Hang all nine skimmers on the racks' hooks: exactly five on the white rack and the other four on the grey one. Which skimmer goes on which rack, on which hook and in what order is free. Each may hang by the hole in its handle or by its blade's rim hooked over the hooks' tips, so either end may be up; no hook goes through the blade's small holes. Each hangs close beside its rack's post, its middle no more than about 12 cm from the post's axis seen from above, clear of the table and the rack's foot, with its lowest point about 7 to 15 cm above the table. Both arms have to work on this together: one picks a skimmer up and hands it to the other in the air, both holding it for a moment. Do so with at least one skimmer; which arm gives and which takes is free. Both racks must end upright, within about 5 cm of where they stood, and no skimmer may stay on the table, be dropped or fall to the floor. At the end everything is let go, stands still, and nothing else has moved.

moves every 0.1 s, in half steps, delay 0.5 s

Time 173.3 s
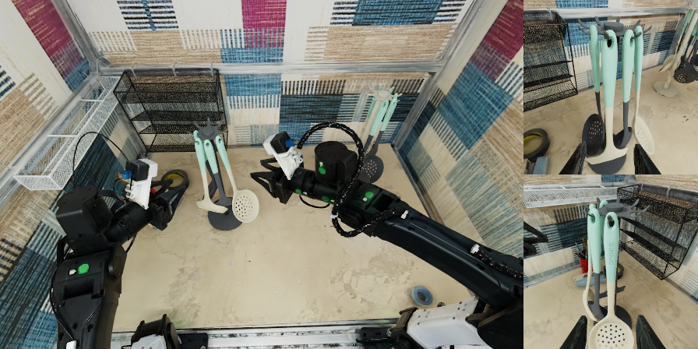C551 R494612341418523552553501585039 L448615332550523584586498449040

R498504502
R498504502
R498504502
hold
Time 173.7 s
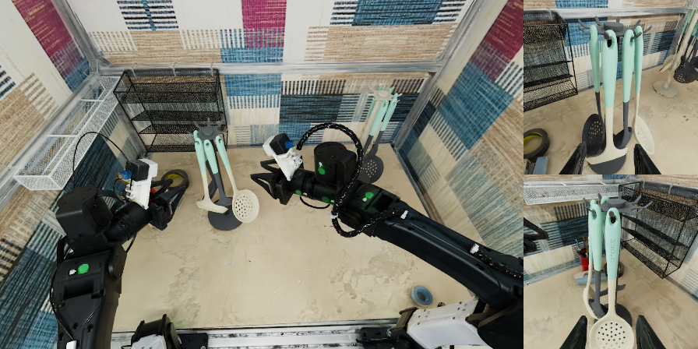C551 R494613341418524551553501585039 L448615332550523584586498449040

hold
hold
hold
hold
hold
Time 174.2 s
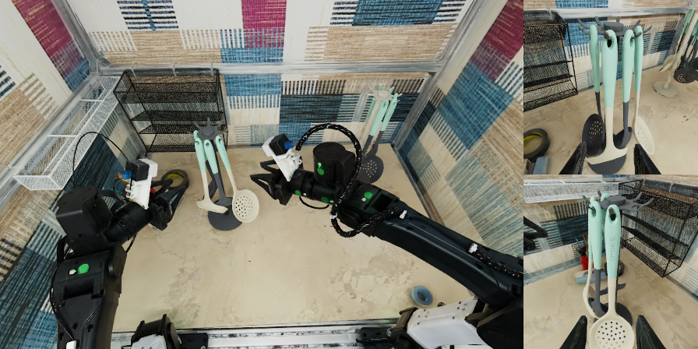C551 R494613341418525551553501585039 L448615332550523584586498449040

hold
hold
hold
hold
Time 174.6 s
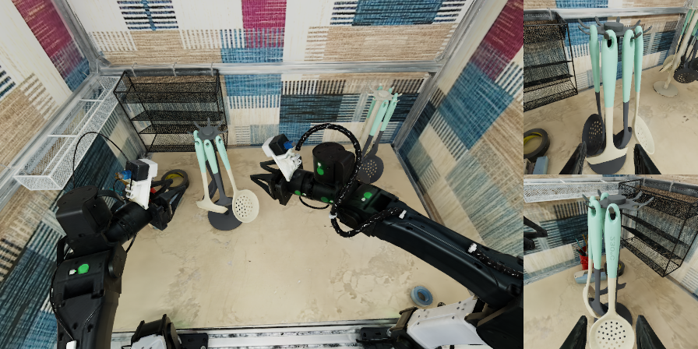C551 R494613341418525551553501585039 L448615332550523584586498449040

hold
hold
hold
hold
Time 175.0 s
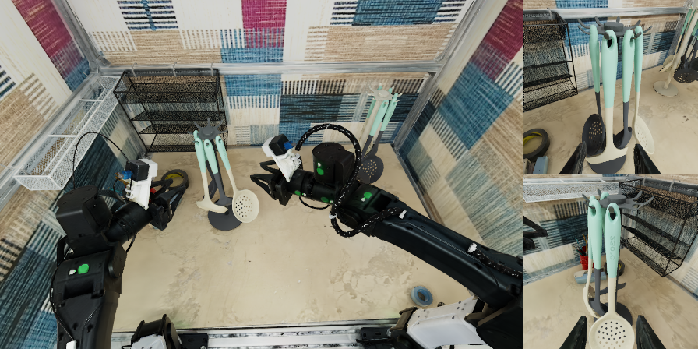C551 R494614341418525551553501585039 L448615332550523584586498449040

done
